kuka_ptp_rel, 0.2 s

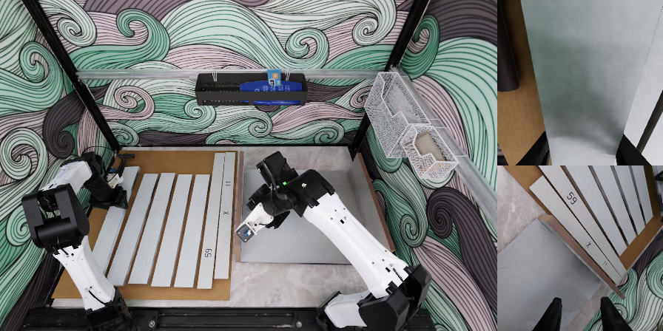R joints 36 79 85 -69 -13 -101, 231 -86 265, 23 45 -86, 57 66 49, 38. L joints 20 119 93 -64 4 20, 374 427 64, 2 -6 -100, 1 -100 6, 61. Camera -127 -75 895, 65 1 -76, 0 -100 -1

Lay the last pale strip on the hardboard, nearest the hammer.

R: GRIP(37.7)
L: PTP_REL {A1 0.06, A2 0.51, A3 -1.01, A4 1.52, A5 0.17, A6 0.01}
L: GRIP(45.2)
